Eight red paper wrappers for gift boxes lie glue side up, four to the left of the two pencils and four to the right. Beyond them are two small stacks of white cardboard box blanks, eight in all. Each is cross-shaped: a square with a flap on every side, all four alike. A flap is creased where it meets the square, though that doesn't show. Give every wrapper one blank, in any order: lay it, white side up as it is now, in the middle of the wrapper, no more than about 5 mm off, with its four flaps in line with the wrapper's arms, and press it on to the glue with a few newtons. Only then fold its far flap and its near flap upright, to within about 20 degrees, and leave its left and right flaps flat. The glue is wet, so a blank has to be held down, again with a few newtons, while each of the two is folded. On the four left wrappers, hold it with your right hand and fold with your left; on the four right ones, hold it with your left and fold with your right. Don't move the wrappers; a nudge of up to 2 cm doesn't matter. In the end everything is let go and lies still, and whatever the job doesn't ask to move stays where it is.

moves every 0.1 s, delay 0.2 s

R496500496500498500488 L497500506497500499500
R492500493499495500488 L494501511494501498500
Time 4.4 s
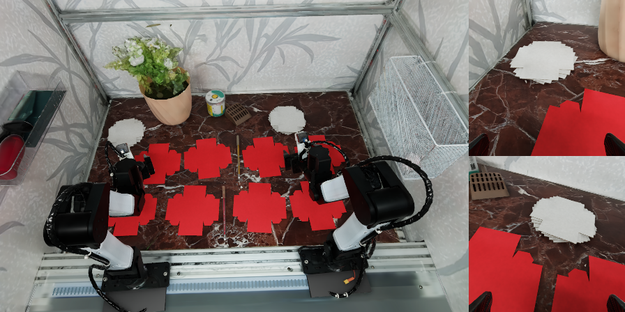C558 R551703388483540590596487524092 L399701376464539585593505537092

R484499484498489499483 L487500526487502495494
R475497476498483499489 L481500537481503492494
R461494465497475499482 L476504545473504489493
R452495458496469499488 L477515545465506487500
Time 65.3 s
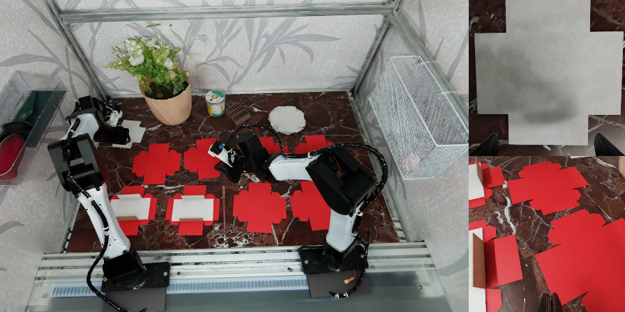C558 R476701367421556525531502595002 L377715409503593537599502488076

R498498503 L498497502
R498499502 L498499501
R499499502
hold
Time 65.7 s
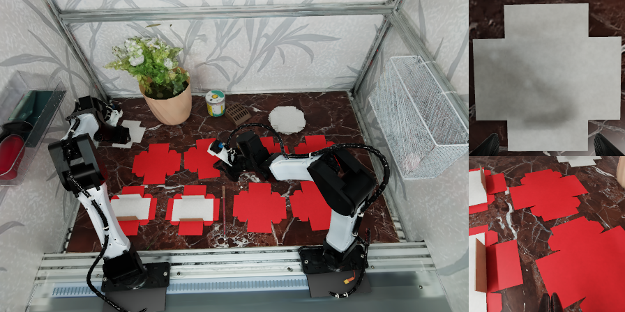C558 R476699367420554525531501595002 L377715410504592538599501487076

hold
hold
R500502500
R500502500
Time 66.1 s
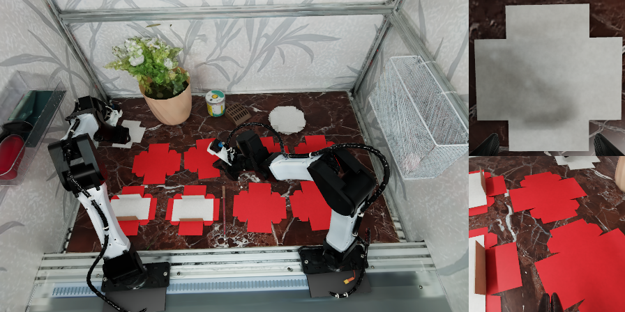C558 R475698368419553525531501595002 L376715410504592538599501487076

R500502500
R500502500
R501503500
R501503500
R501503500
R500503500
R501503500
R501503500 L500502499499499500512
R501502500 L500504499499499500512
L500509498498499500507
L501514497497499499500
L501517496496499499500
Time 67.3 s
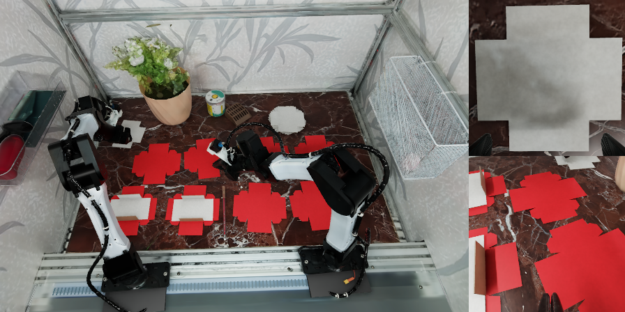C558 R475698368419553525531501595002 L376715410504592538599501487087

L501519495495499499500
L501516496496499499500
L501512497497499500500
L501508497
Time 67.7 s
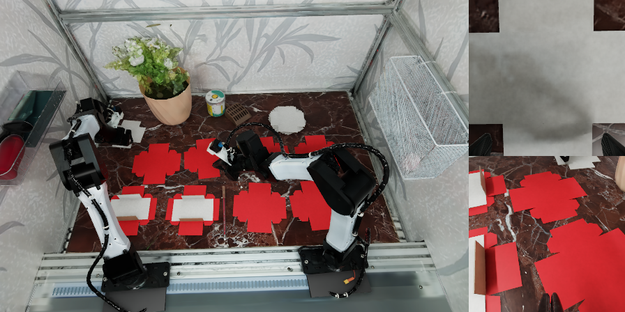C558 R475699368419553525531501595002 L377719409505593536599500487087

L500507497
L501507497
L501507497
L501508497
L501507496
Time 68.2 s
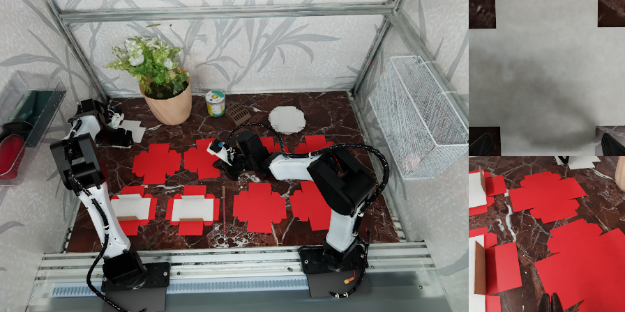C558 R475699368419553525531501595002 L376720409504593536599500487087

L502507496
L502507496
L502507496
L502506497
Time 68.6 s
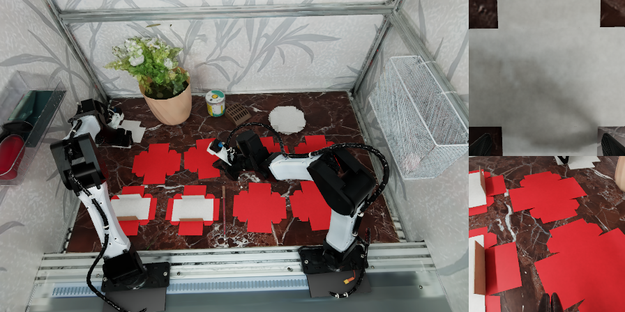C558 R475699368419553525531501595002 L376720409504593535599501488087

L502503498
L502501499
L501501499
L501501499499500499488
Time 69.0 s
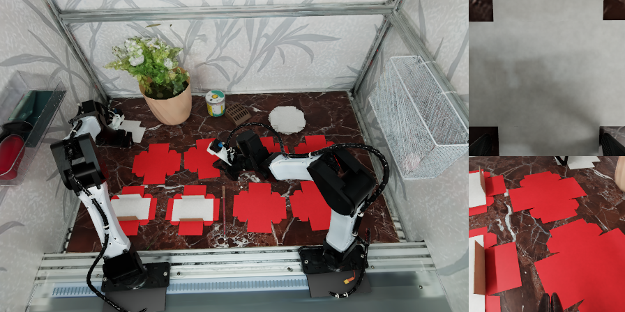C558 R475699368419553526531501595002 L376721409504594534599500488087

L500501499499500499488
L500501499499500499493
hold
hold
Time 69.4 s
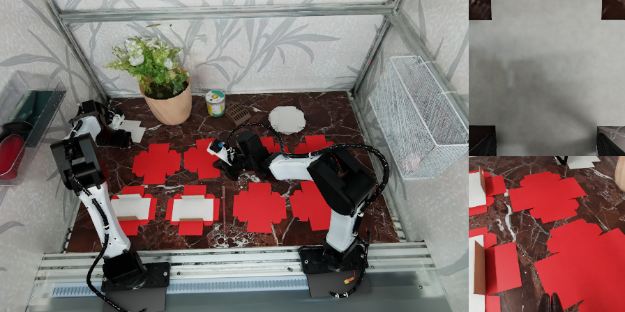C558 R475699368419553526531501595002 L376721409504594534599500488079

hold
L501501499499500499507
hold
L501497499
L501492500
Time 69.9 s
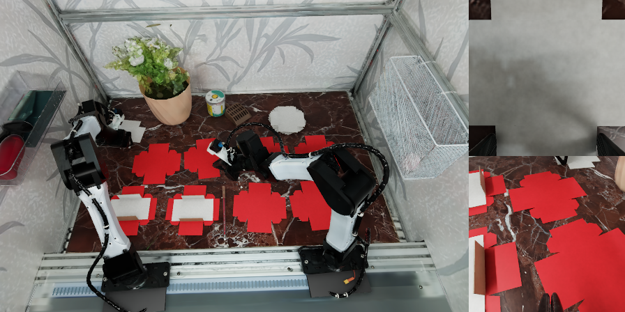C558 R475699368419553526531501595002 L376721409504594534599500488079

L501483500501500500500
L501475500
L508466498
L514457497503499500500
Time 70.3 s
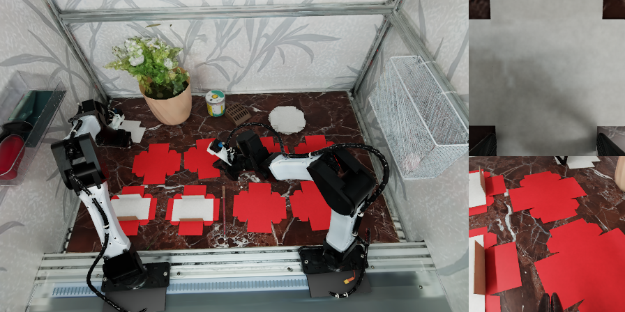C558 R475699368419553526531501595002 L377721408505594532599499488079

L528454489504498501500
L542451482505497502500
L550456471506496502500
L548461469508494503500
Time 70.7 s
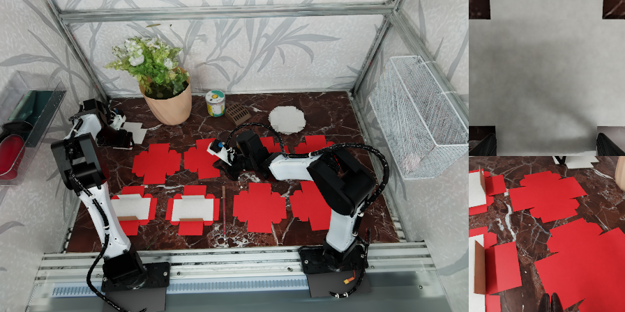C558 R475699368419554525531501595002 L381719404506596528599496489079

L539469465508492503500
L534473464508491504500
L531474466509490504500
L530474467510490504500
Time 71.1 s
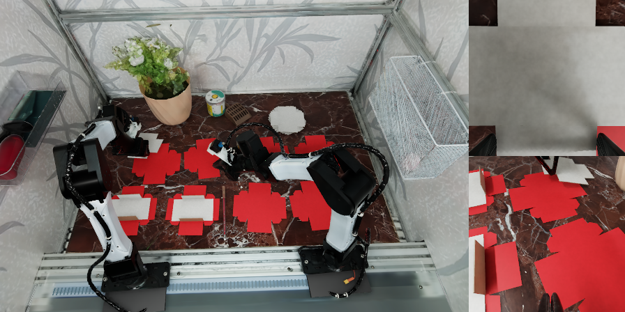C558 R475699368419554525531501595002 L400714389506597524599496491079

L529476473510491503500
L528480478510491503500
L518485489509492502500
L510490496509493502500
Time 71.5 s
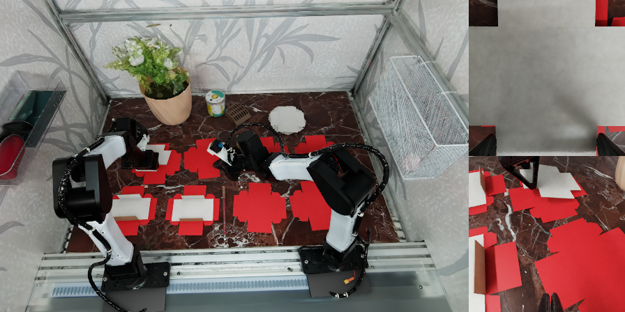C558 R475699368419554525531501595002 L412713374503597524600498497079

L502491504509495502500
L498491507509496502500
L497488508509497502500
L496486508509498502500
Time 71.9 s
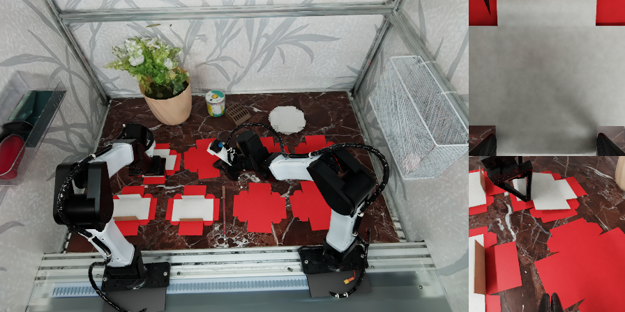C558 R475699368419554525531501595002 L417715370501597524600499501079

L496486507508499502500
L496485507508499502500
L497485507508499502500
L497485507508499502500
